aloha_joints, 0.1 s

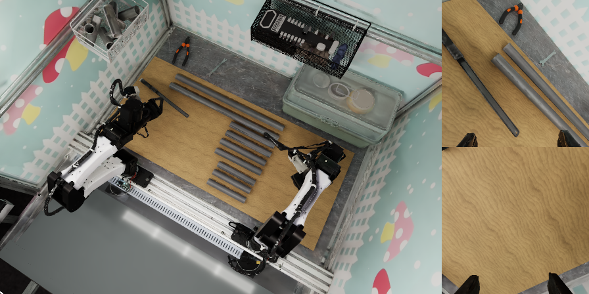R joints -10 88 78 -76 -4 -68, 277 -342 149, 8 6 -100, 85 -52 4, 59. L joints -7 37 27 -21 -11 -49, 270 314 162, 85 13 -51, 45 -67 59, 60. Camera -76 -184 1206, 28 16 -95, 49 -87 0
[-0.122, 0.649, 0.476, -0.369, -0.185, -0.851, 0.64, -0.176, 1.542, 1.360, -1.318, -0.074, -1.189, 0.63]

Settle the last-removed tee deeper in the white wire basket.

[-0.122, 0.649, 0.476, -0.369, -0.185, -0.851, 0.64, -0.208, 1.514, 1.387, -1.345, -0.092, -1.220, 0.64]
